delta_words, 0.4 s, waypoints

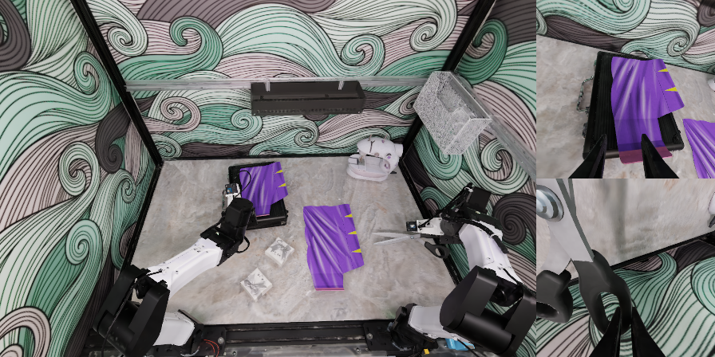R 555 748 409, 30 86 41, 2 -44 90, 10. L -90 732 483, 6 51 86, 97 -22 7, 37. Camera 884, -1 77 64, 100 1 0

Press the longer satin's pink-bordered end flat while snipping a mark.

R right 29 down 1 away 67 tipaway 23 tipright 2 close 10 L right 48 up 13 near 36 tipnear 3 cw 3 tipright 3 close 1
